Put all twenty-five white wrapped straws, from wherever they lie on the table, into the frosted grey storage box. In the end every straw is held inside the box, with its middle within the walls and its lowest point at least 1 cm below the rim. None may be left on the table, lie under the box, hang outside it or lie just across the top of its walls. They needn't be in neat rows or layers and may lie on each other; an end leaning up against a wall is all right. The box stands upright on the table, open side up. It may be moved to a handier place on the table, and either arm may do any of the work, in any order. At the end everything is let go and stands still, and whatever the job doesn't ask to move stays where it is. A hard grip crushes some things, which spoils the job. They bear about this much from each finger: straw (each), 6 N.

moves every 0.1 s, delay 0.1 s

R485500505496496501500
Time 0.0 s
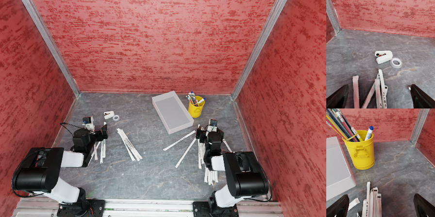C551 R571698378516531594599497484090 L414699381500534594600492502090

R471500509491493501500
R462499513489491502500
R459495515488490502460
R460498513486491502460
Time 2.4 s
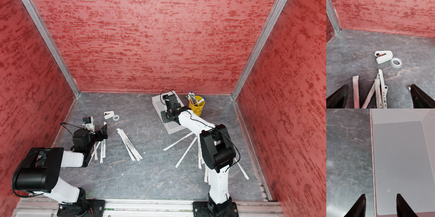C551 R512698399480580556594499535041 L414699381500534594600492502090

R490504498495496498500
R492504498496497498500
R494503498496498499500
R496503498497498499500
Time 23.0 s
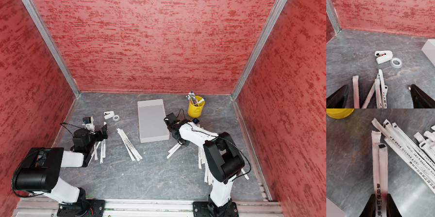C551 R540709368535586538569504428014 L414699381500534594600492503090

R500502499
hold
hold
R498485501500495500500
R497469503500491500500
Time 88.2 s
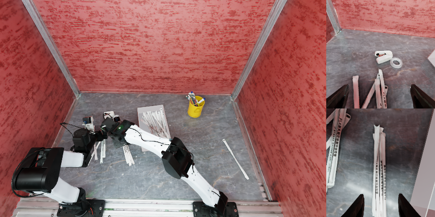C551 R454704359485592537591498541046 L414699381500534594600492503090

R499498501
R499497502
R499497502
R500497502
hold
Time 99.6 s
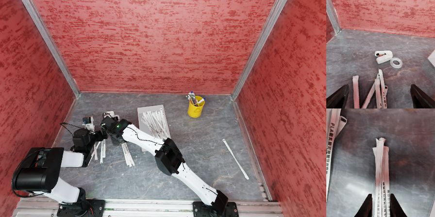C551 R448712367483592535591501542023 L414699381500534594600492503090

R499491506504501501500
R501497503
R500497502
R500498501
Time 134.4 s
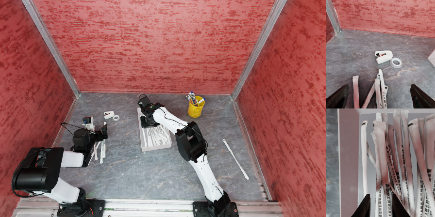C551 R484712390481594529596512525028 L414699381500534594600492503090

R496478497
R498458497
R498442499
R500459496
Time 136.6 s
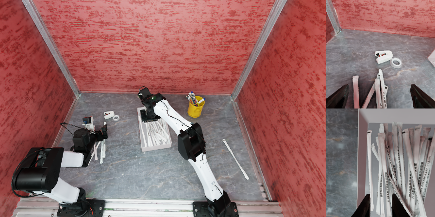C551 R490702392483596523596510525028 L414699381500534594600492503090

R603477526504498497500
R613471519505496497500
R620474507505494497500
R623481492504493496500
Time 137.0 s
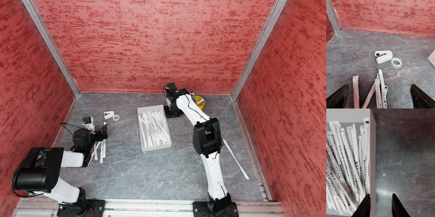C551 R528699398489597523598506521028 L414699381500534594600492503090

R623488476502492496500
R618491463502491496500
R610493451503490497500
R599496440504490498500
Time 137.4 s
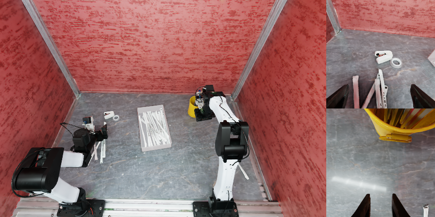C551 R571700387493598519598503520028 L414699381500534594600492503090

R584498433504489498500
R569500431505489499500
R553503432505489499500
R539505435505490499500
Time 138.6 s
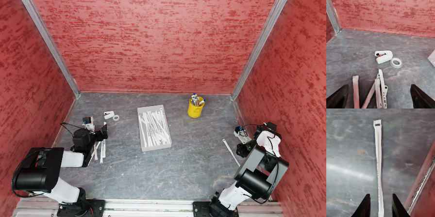C551 R608705344493597521595500530028 L414699381500534594600492503090

R494497495
R494497495
R495496496
R497498498
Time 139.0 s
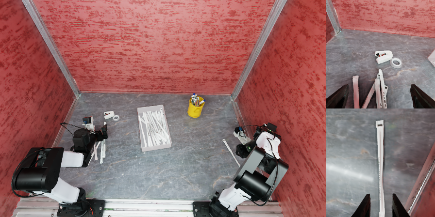C551 R607704343493597524595500530028 L414699381500534594600492503090

R498500498
R498502498
R499501499
hold
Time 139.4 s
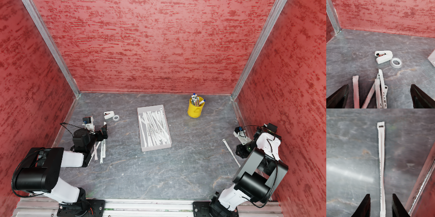C551 R607704343492597524595500530028 L414699381500534594600492503090

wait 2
R500515502
R499529505
R499540506
R501543508
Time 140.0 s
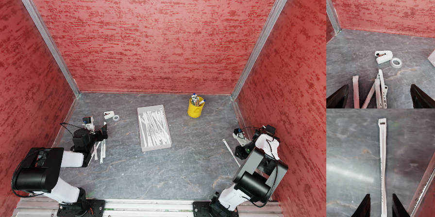C551 R606710342491597523595502530028 L414699381500534594600492503090

R503534509
R504525510
R504517510
R503515508
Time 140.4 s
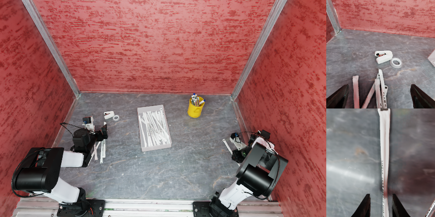C551 R606718343492597523595501530028 L414699381500534594600492503090

R501514505
R500513504
R499512503
R499512503
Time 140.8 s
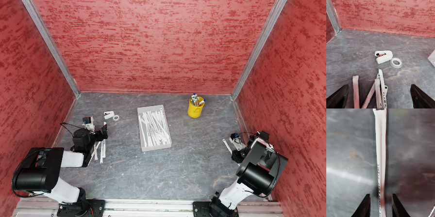C551 R607721344492597525595500530028 L414699381500534594600492503090

R499510502
R498509502
R498507502498500501495
R498507501498500501495
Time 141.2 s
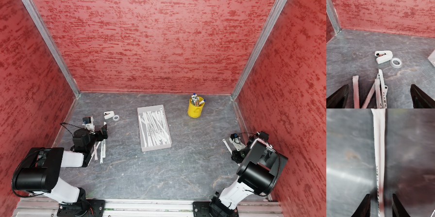C551 R607721344493597525595499530027 L414699381500534594600492503090

R498507501498500501495
R498506501499500501495
R499505502499500501495
R498505501499500501495
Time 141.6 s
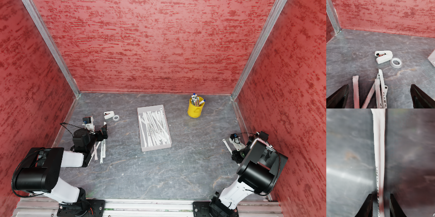C551 R607722344493597525595500530020 L414699381500534594600492503090

R498505500498500501495
R497505499498499501495
R497505498498499501495
R497505497498499501495
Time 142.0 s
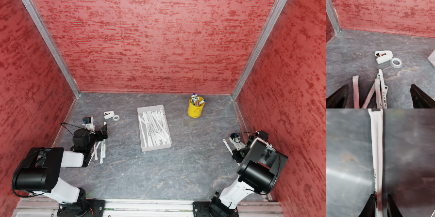C551 R608722345493597525596499529014 L414699381500534594600492503090

R496505497498499501495
R496505496498499502495
R495505496
R494505495498499502500
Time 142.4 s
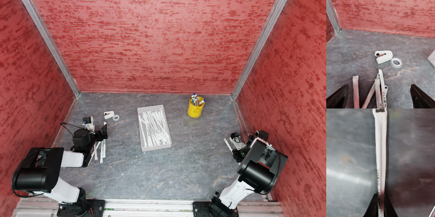C551 R608722346494597526596498530007 L414699381500534594600492503090

R494505495498499502500
R494505495498499502500
R495498496499499501500
R496492497500499500500
R497486499502499499500
R499481500504499498500
R500466500504500497500
R502452501504500497500
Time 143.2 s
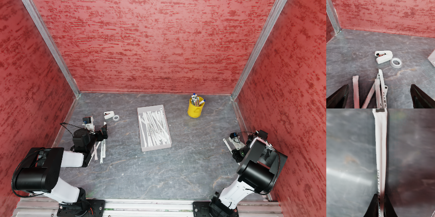C551 R607721345493597525595499530007 L414699381500534594600492503090

R503456502504500497500
R505466503504500497500
R502481500503500498500
R502486499
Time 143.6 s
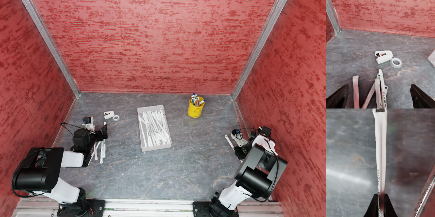C551 R607713346494596526595498530007 L414699381500534594600492503090

R504486501503500498500
R504485502504500498500
R504486503504500497500
R504488504504500497500
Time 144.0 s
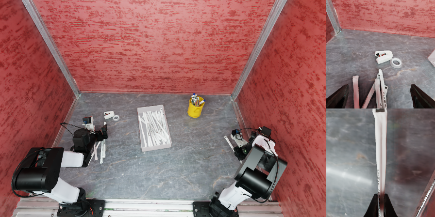C551 R607711345494596527595497530007 L414699381500534594600492503090

R504493503
R503498502
hold
hold
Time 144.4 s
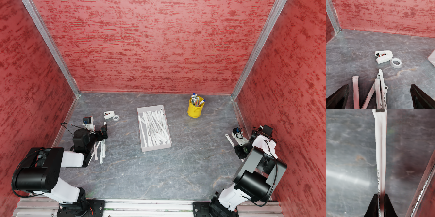C551 R607709346496596529595495531007 L414699381500534594600492503090

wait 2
R490490501
R479479503500501501500
R468473505500502501509
R461471506
R459476504499504501500
R459485502497506501500
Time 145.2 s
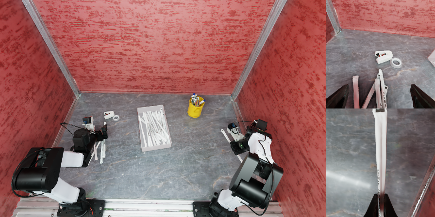C551 R596700350494595532594494533007 L414699381500534594600492503090

R459490502497507501500
R460493504497508500500
R473495501497508500500
R474498502498508499500
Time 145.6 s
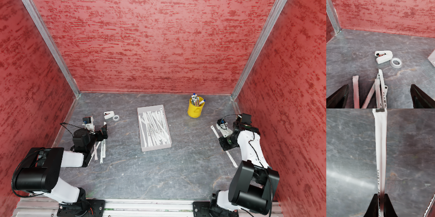C551 R581697352492595530594497533007 L414699381500534594600492503090

R471498504499508499500
R465497508500507498500
R473497506500506499500
R476497507500508498500
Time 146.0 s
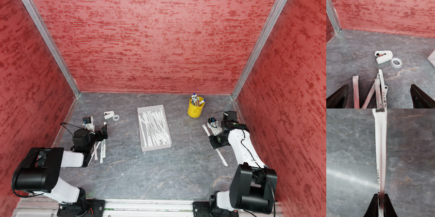C551 R569697353492596528595499532007 L414699381500534594600492503090

R473496510501508498500
R465497512501507498500
R473499510501506498500
R476501512501508498500
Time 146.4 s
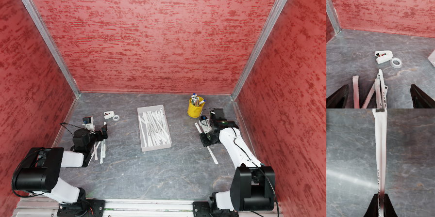C551 R558695355491595528595500531007 L414699381500534594600492503090

R474501515501508498500
R467500520501508498500
R474500517502507498500
R476501518502507498500
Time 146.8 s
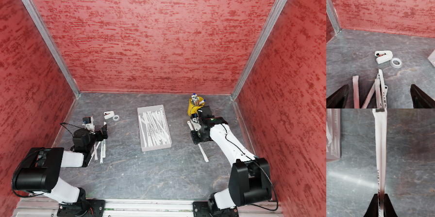C551 R547695359491596528596500529007 L414699381500534594600492503090

R474501519502508498500
R467501524502507498500
R474502518502506498500
R476503519502506498500
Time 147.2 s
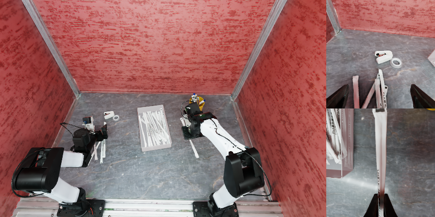C551 R537695364492596528596501527007 L414699381500534594600492503090

R476502522502506498500
R469502527502506497500
R475504520502505497500
R476505517501505497500
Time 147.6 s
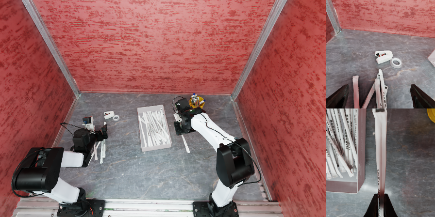C551 R527694371491595530597501525007 L414699381500534594600492503090

R477504519501506497500
R470503526501506497500
R477505519501505497500
R477508517500505497500
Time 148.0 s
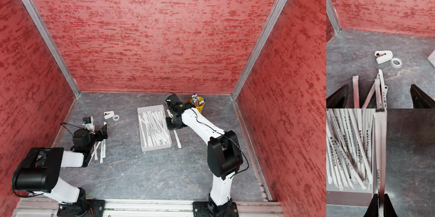C551 R518694378491595531597502523007 L414699381500534594600492503090

R477508517500505496500
R469507525501505496500
R476508518501504496500
R478515515500505496500
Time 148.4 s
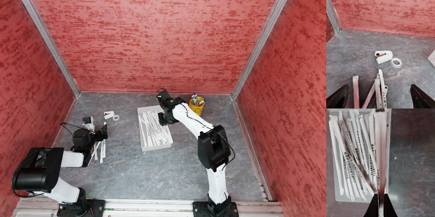C551 R507694385490594532598503521007 L414699381500534594600492503090

R480520515500505496500
R473523522500505496500
R476535518500504496500
R482544512500504496500
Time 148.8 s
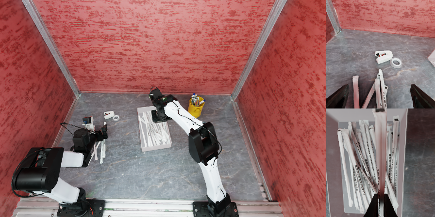C551 R499699391491594532598503519007 L414699381500534594600492503090

R494538505500504495500
R498533506502503496500
R501532505502503496500
R502528504502503496515
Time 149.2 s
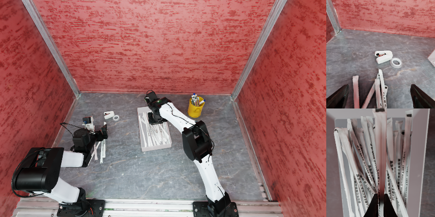C551 R497706391492595530598503519007 L414699381500534594600492503090

R502522503502502496515
R502517503502502496509
R502515502502502496500
R502515502501502496500
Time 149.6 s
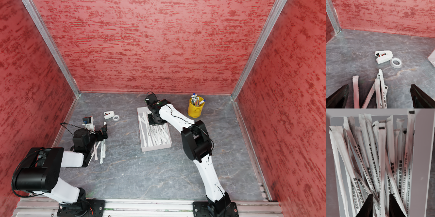C551 R497708392492595531598503518020 L414699381500534594600492503090

R503515501501502496500
R502500500501502496500
R502484500500501497500
R501461500
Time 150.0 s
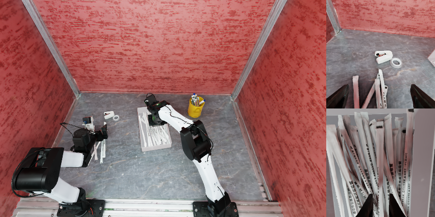C551 R497710392495595531599499517020 L414699381500534594600492503090

R500444502
R503456499
R506479494498501498500
R509501490495501496500
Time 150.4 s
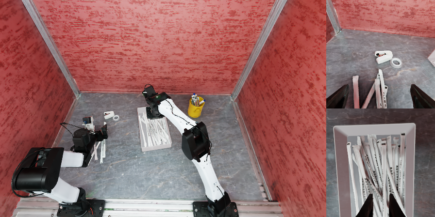C551 R495695395492593536599501517020 L414699381500534594600492503090

R508504491495501497500
R505502495497500498500
R504501497
R503501498
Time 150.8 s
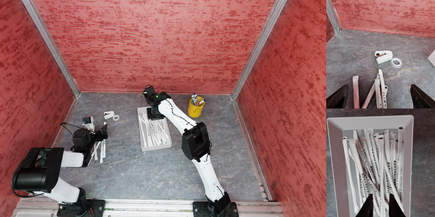C551 R497696393495595532599499517020 L414699381500534594600492503090

hold
hold
hold
hold
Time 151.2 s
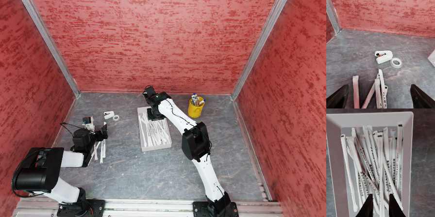C551 R497696392496595531599499517020 L414699381500534594600492503090

R511498492502500500500 L502502494493499500500
R523497483503500500500 L504503488486498501500
R525493482504500501500 L505502488485498501500
R526474487509499505500 L505503488483497501460
R525464494514499508500 L503512486480496500460
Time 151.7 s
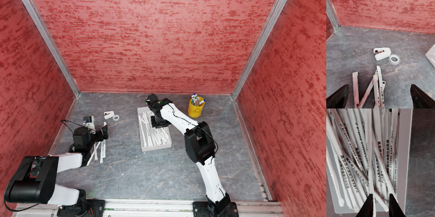C551 R505703383500597526598496517020 L416697379500542591600494503072

R532469488513499506500 L503517482477496500468
R521474494511499506500 L501513485482496500489
R520478494510499505500 L501511484482496500494
R523482491510499505500 L501510483481496500500
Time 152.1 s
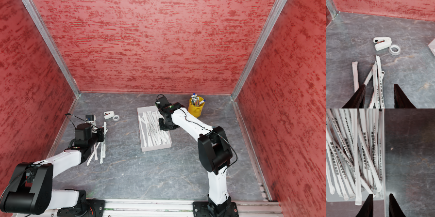C551 R514698378497595532599497517020 L417700375498557582600495506040

R532484482509499504500 L503507482480496500500
R524480489509499504500 L501503486485496500500
R521477491510498505500 L501505484485496500500
R522481489510498505500 L501507481483495500500
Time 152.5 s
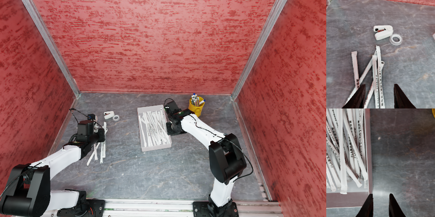C551 R523697372497593536599497517020 L418702372497569572600496509040

R531486480508498504500 L503505481481495500500
R523485486507498504500 L502502485486496500500
R521483488509498505500 L501505483484496501500
R520485487509497505500 L500510480482495501500
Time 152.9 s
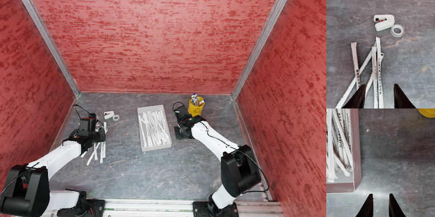C551 R533695365496592539599497517020 L419701369495577563599496512040

R525489482507498504500 L502509481481496500500
R521486486507498504500 L501507483483496500500
R515487490507497504500 L500506485487496501500
R512490492506497504500 L500506488491497501500
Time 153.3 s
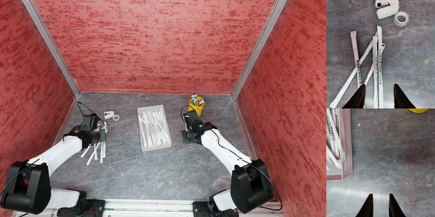C551 R542694359496591542599497516020 L420702366494585552599498515040

R510491492506497504500 L499505491494498501500
R508491494506497504500 L498503494496498501500
R505491496506497504500 L498502496497499501500
R504491497505498504500 L498501497497499501500
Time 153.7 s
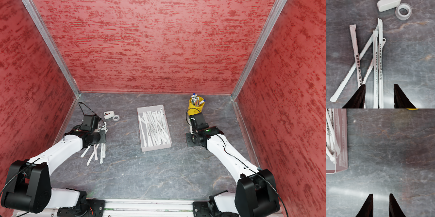C551 R546694356495590543599497517020 L420703364494587549599498516040

R504492497505498503500 L498501498
R504492497505498503500
R504492496505498503500
R502492498505498503500
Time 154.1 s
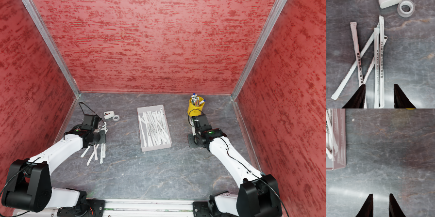C551 R548693355495589544598497517020 L420703364493588547599499516040

R500492499504499503500
R498493501504499503500
R498493501504499503500
R498494501504499503500
R498493501504499503500
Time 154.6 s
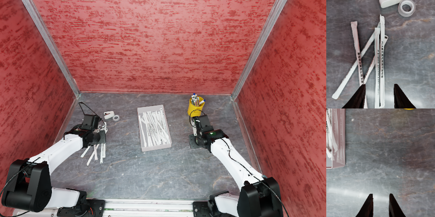C551 R548693354494589545598498518020 L420703364493588547599499516040

R498494501503499503500
R498495502502499502500
R499498501
hold
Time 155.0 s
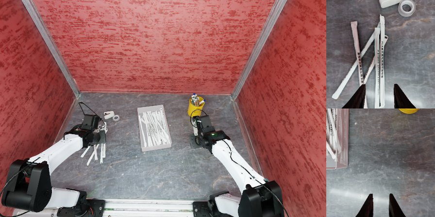C551 R548691354492588547598499518020 L420703364493588547599499516040

hold
hold
L502514502500500500491
L503527503500500500491
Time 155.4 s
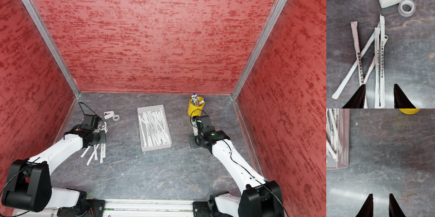C551 R548691354491588547598500519020 L420704364493588547599499516037

L504537503500500500494
L503535499
L503528500
L502520502503500500500
